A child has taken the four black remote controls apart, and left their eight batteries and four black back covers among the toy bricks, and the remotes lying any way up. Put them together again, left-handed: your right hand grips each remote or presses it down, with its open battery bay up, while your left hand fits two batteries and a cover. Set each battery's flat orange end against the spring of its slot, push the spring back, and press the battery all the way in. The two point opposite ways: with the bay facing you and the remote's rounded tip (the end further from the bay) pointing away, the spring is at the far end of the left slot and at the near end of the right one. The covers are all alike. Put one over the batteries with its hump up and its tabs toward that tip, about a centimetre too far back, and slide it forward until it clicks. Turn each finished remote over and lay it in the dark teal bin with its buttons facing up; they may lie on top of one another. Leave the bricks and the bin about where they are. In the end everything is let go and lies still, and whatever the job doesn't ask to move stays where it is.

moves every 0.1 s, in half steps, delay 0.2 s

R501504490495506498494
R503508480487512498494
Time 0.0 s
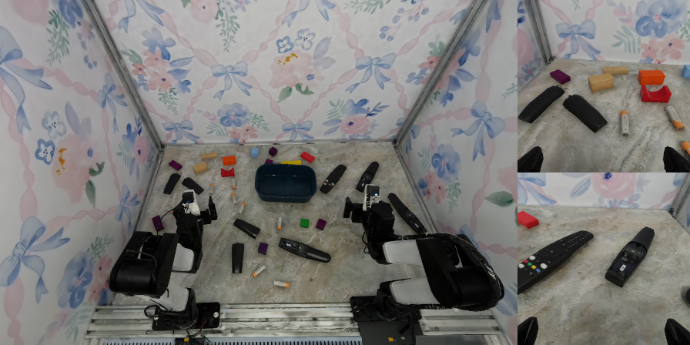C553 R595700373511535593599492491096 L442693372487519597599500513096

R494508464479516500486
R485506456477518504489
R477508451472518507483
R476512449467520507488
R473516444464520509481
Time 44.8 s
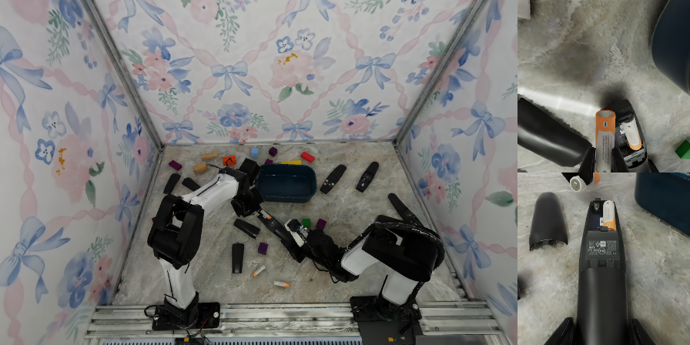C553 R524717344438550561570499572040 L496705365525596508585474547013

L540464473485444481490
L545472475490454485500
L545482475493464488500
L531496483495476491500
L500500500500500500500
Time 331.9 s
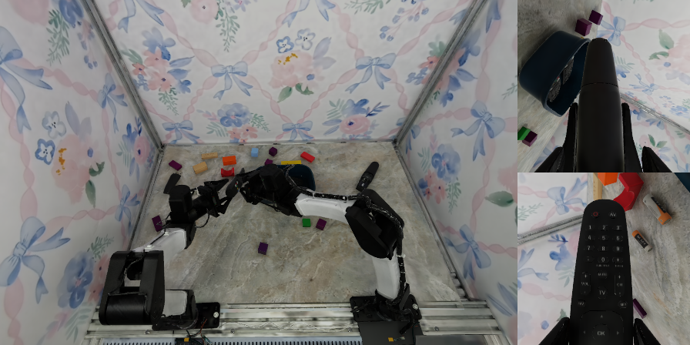C553 R480682382426540554515588455045 L473678373567523571482413545062

R496488493503492501490 L492498473497506499500
R503486485503480496490 L481496458495508498500
R506482478501468493490 L470500450488508500500
R524476482504460486490 L471510457478508501500
R540468489507456480490 L481518465469508501500
R548452496512456477490 L484520472463508503500
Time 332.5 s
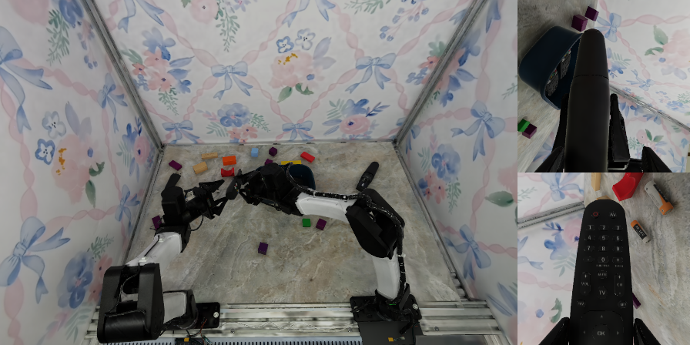C553 R480683380421541546521588458045 L469674369567522570482412545062

R551442497517454477490 L485516477462508501500
R552448491519454476490 L478514478460508502500
R555464488517454472490 L476518477455508502500
R558480486513454470490 L474522478453508501500
R561488487512454468490 L474530478448508501500
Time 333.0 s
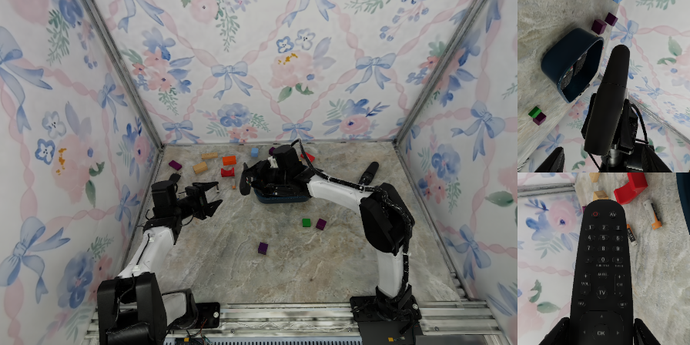C553 R491677384418549530543587474045 L464673367568536564484422560062

R561498487511454466490 L474534473445508501500
R563514486508454466490 L473530472445508501500
R565538485504454461490 L475524471451508498500
R565554482500454459490 L478522469455508497500
R567560481497454458490 L476524470463506500500
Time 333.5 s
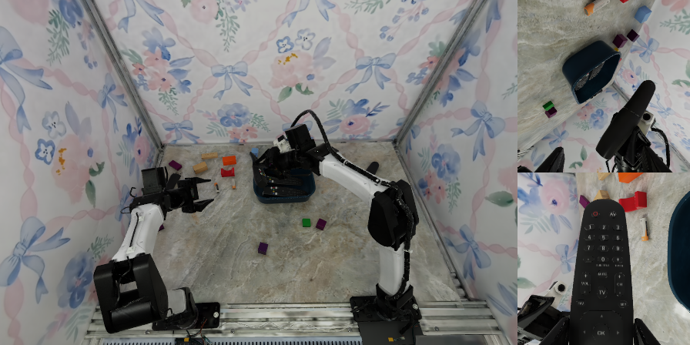C553 R501670388421558520560580500045 L457674368568552552487439578062

R570556477497454458490 L473522472470504500500
R570554477498454460490 L481520474478504501500
R571554476500454459490 L490518478481502499500
R577568478502454458490 L498516480486504499500
R581578478502456458490 L500514484487502498500
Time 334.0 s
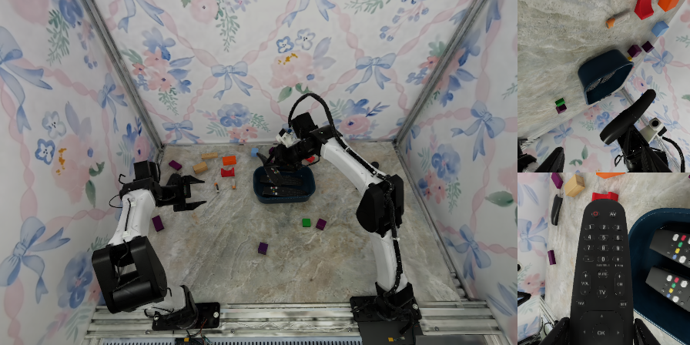C553 R511674392431571509571567522045 L452675367568558545489448584062

R565570473495468466490 L498512488490502499500
R553570473490476474490 L499510489490500499500
R542564472488482482490 L497510490490500499500
R537562475485486485490 L498506492493500499500
R528558473482490487490 L500504496
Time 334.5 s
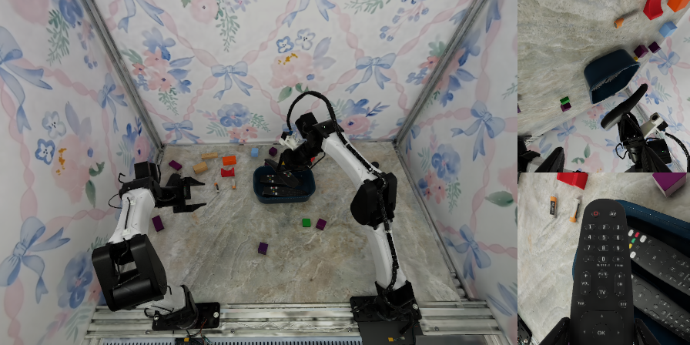C553 R521683394442582503575551542045 L452676366569560542490451586062

R523546476508456489490
R518538474532420491490
R514532472553388493490
R511528471563374495490
R511526471568366494490
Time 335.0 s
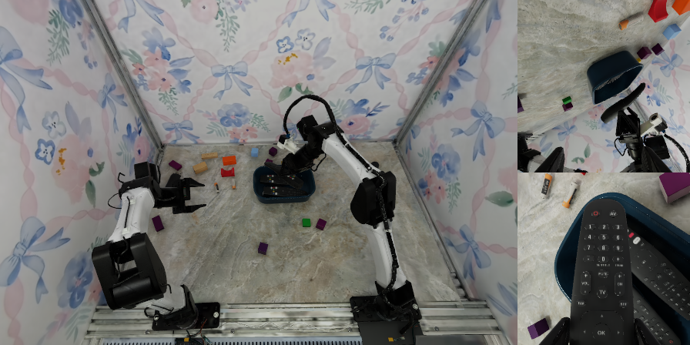C553 R524687394445583502563541566045 L452677365569560541490452587062

R511526471571362495490
R512534473547400494490
R515542473522438495490
R515546473502468495490
R514536472492484493490
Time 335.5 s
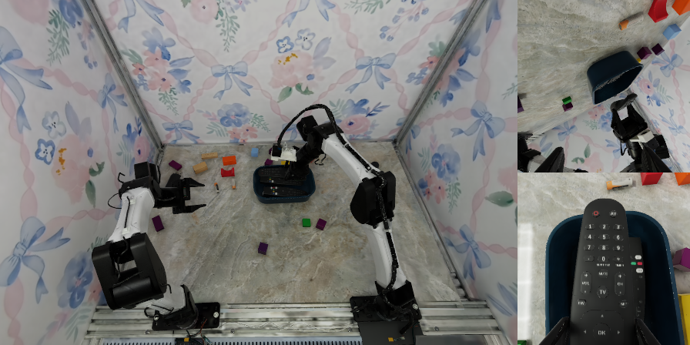C553 R525689395445583500496497600045 L452677365569560541490452587062

R510526474488492495490
R512530473485496494490
R513534470483500494490
R514534467481500495490
R515530469481500495490
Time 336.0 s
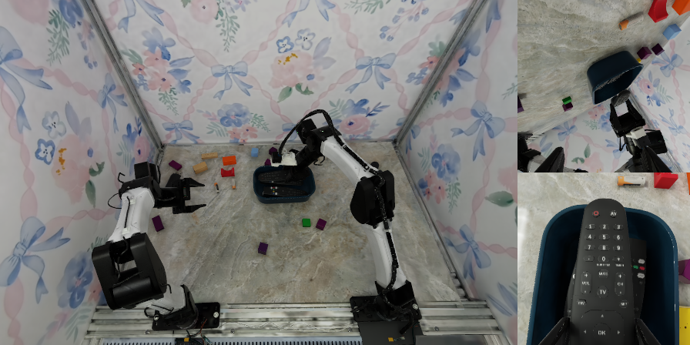C553 R525693395445584499489493599045 L452677365569560541490452587062

R513518470484502495490
R511514471484502495490
R513512470481502495490
R513506470482502496490
R513506470482502496490
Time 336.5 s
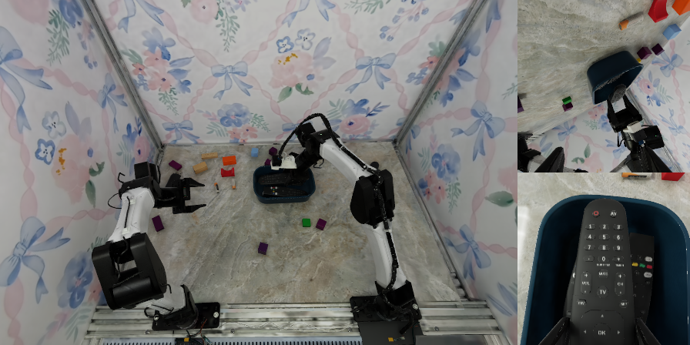C553 R525696395445584499488494599045 L452677365569560541490452587062

R513506470482502496490
R511506471484502495490
R508504473485500497490
R505502476487500498490
R503502485490500499490
R500500491
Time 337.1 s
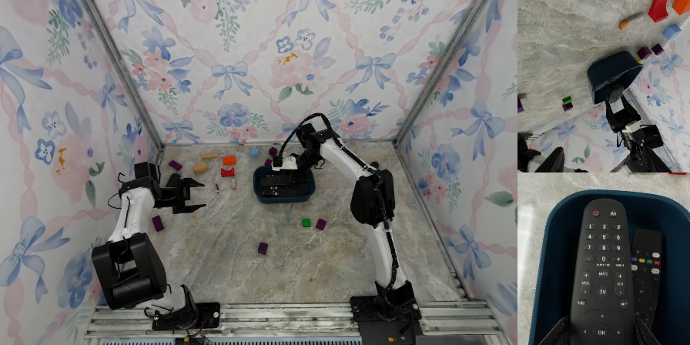C553 R526696393447585496488498599045 L452677365569560541490452587062

hold
R497498502
R496498505
R496498505
R497502504
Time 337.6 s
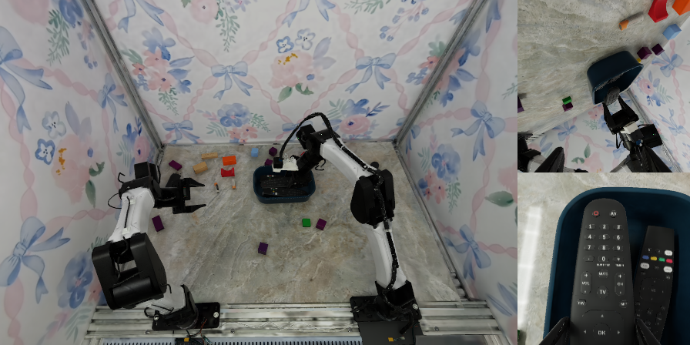C553 R527696391447585492488502599045 L452677365569560541490452587062

R498506501
R500508500
R500508500
R500508500
R500506500
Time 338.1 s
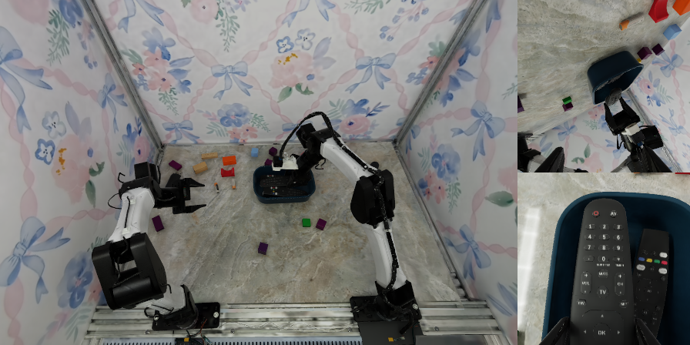C553 R526695391447584493489501599045 L452677365569560540490453588062

hold
hold
hold
R503508501503502501490
R503516501503504501490
R505522497
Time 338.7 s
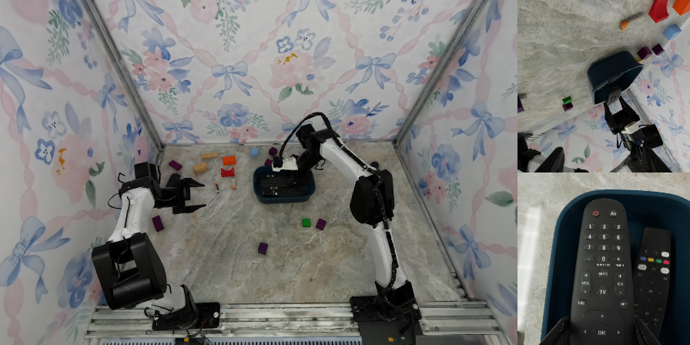C553 R526696391447584493489502599045 L452677365569560540490453588062

R504510500505506502490
R502502503508504502490
R501496506511504503490
R499486510513502502490
R499492507510502501490
